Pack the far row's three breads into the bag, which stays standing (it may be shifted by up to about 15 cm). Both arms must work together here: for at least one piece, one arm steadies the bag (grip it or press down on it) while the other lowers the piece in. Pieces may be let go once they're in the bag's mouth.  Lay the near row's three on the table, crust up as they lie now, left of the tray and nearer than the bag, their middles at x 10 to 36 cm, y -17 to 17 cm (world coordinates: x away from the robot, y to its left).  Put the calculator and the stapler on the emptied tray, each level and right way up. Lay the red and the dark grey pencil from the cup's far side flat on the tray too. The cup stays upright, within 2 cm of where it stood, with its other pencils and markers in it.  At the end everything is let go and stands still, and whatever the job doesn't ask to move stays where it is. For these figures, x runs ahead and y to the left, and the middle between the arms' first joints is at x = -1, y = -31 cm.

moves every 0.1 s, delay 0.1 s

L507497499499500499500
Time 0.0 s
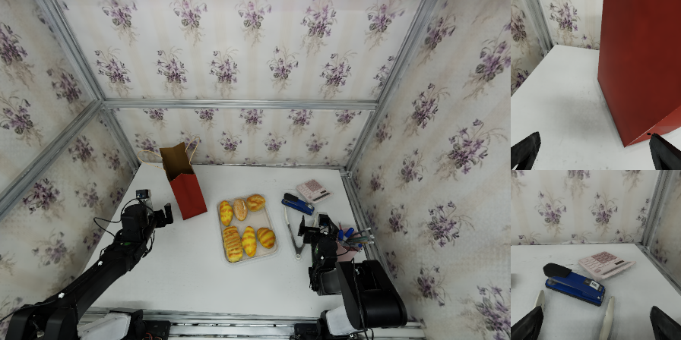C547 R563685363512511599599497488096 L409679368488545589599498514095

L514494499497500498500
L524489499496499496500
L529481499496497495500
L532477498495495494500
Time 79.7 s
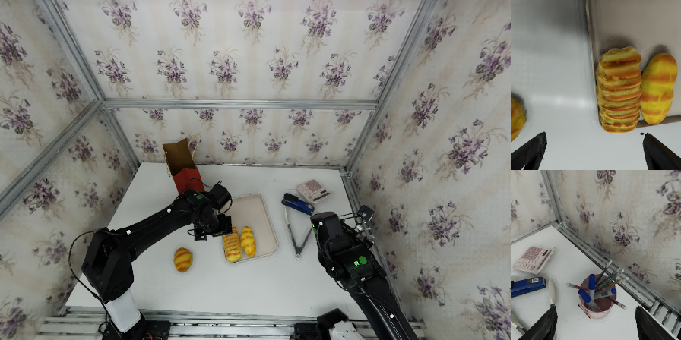C547 R579649330564546562570499428070 L473694345513599508599487510083

L538499512502518507495
L535498511501517508490
L531498508500516509492
L525500503499515510495
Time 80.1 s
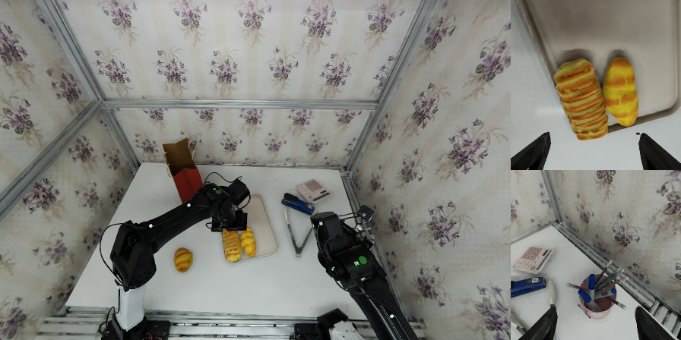C547 R579649330564546562570499428070 L486691349512599510599489493072

L522502501498514511500
L519506500497513511500
L518509500497513511500
L512516499497511510500
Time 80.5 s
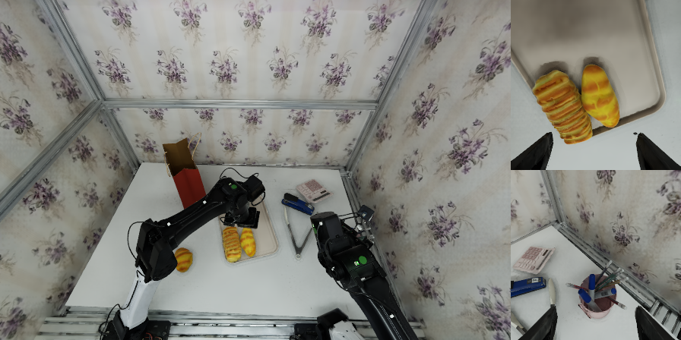C547 R579649330564546562570499428070 L495689351509599509598493482072

L507521498497509509500
L504522498497507508500
L505520500499505507500
L504515501500504505500
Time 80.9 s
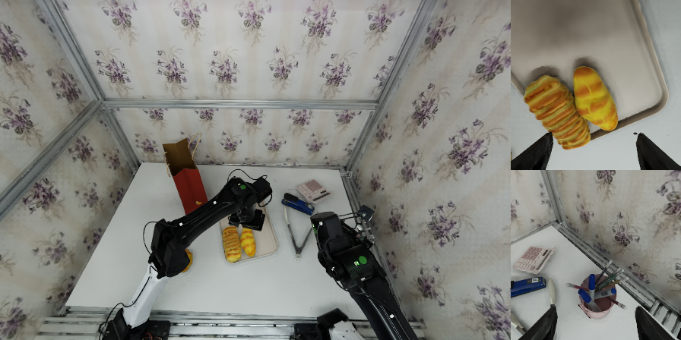C547 R579649330564546562570499428070 L498693351504600506596497474072

L503515500500503505500
L502515500500502504500
L502518501500502504500
L502520501500502504500
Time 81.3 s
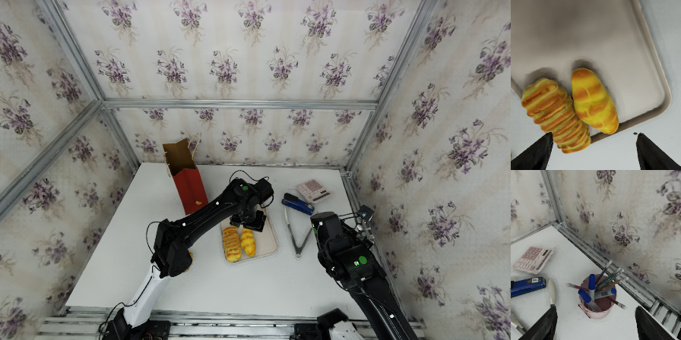C547 R579649330564546562570499428070 L498694351503600506596498472072

L502521501500502503500
L502518501500501503500
L503514501
L504509502
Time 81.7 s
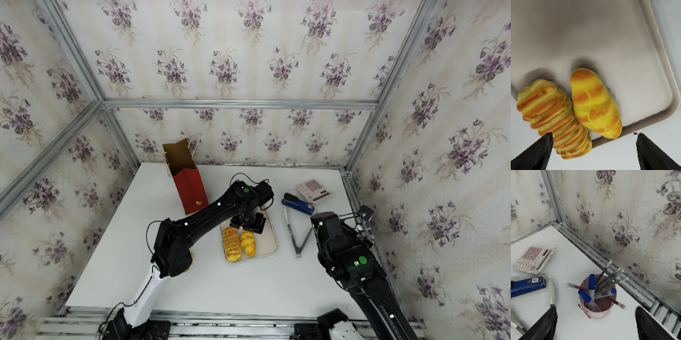C547 R579649330564546562570499428070 L498698351502600505596499472072

L503508502
L503508501
L503508501
L503508501
L503506501
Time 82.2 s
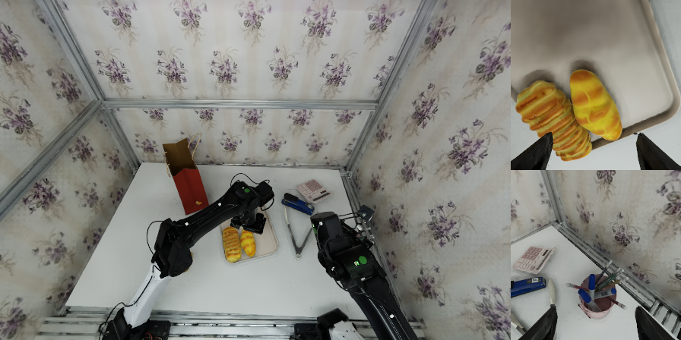C547 R579649330564546562570499428070 L498699350501600506596501471072

L501503502
L500499502
L500498501
L500498500
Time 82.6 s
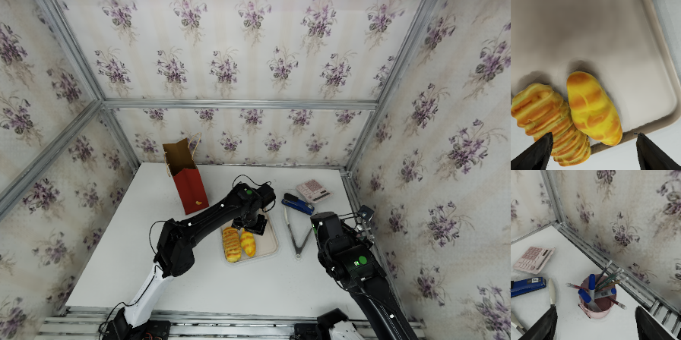C547 R579649330564546562570499428070 L498700351500600506596502471072

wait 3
L500502503500496500500
L500506506501492500500
L500512510501486500500
L499519511501481500500
L499523513501479500500
L498522514501477500500
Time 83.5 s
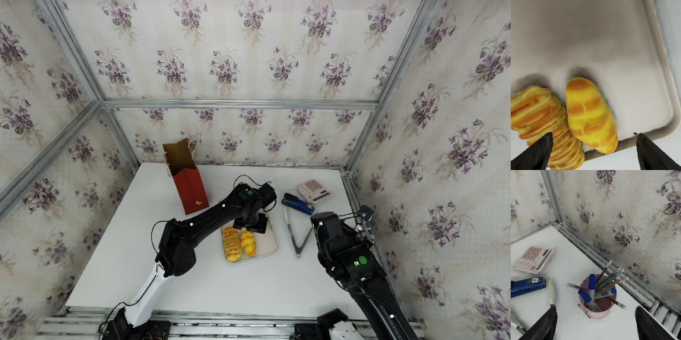C547 R579649330564546562570499428070 L500703353500600508599501483072

L497522513501480500500
L496522513501482501500
L496524510501487501500
L495527506500491501500
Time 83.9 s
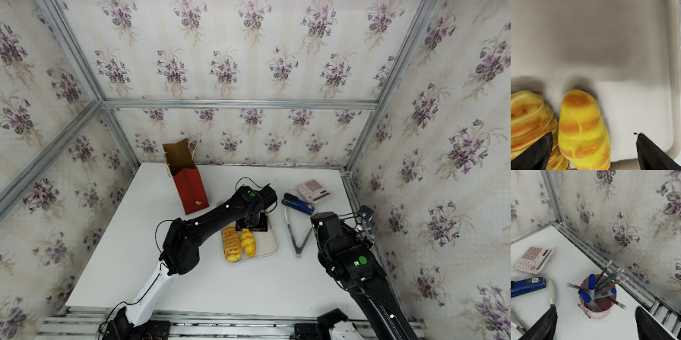C547 R579649330564546562570499428070 L500708356499600510600501499072

L498526504500494501500
L500524503499496501500
L507516504500497500500
L510514502
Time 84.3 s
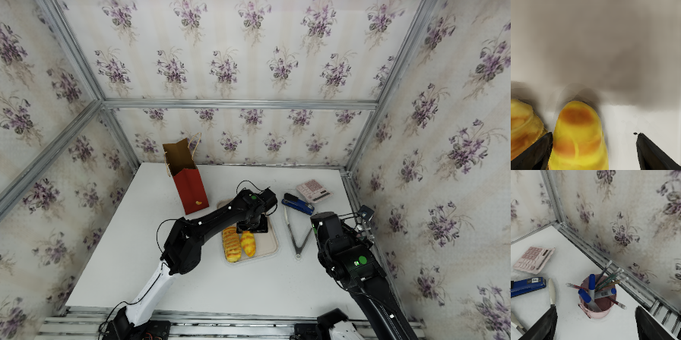C547 R579649330564546562570499428070 L501713357499599510600501502072

L509510498
L504507493
L498505486498498502500
L493505483498499502500
